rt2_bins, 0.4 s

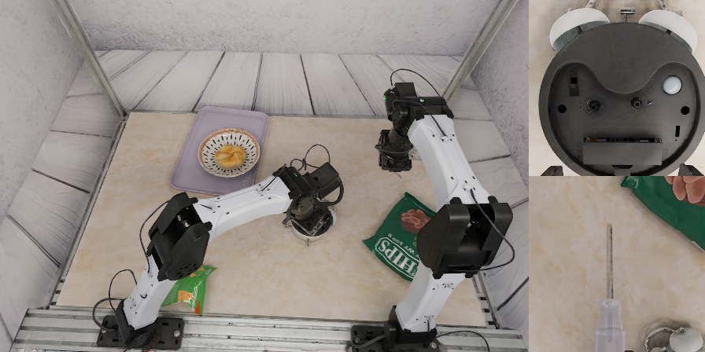R 397 -300 203, 21 -12 -97, -97 6 -22, 17. L 287 -93 95, 22 -18 -96, -66 -75 -1, 64. Camera -96 -1 867, 55 3 -83, 4 -100 0

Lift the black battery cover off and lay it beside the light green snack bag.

0 128 128 128 128 128 128 255 128 128 120 128 128 128 66
